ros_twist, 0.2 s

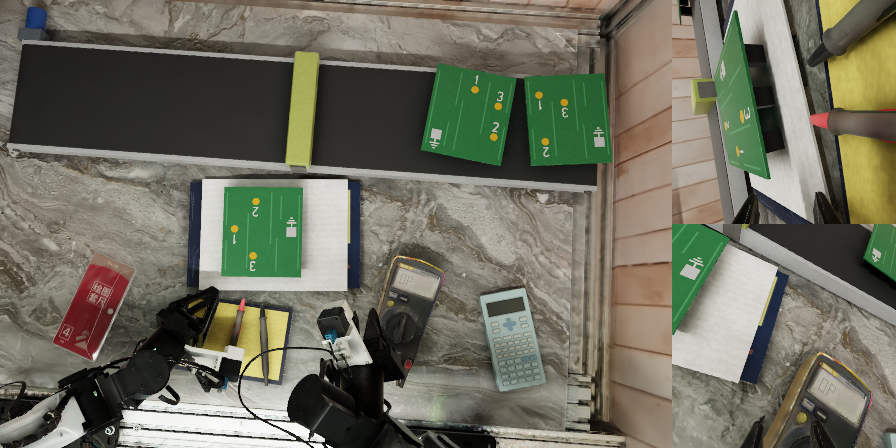R 210 -177 134, 77 0 -64, 28 -90 34, 26. L 220 67 50, 72 -48 -50, -48 18 -86, 30. Camera 252 -144 981, 11 2 -99, 7 -100 -1

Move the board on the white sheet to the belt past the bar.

right_twist: {linear: {x: 0.000, y: 0.001, z: 0.002}, angular: {x: 0.03, y: 0.02, z: -0.02}}
right_gripper: {position: 0.027}
left_twist: {linear: {x: 0.000, y: -0.001, z: 0.004}, angular: {x: -0.01, y: -0.01, z: -0.01}}
left_gripper: {position: 0.032}
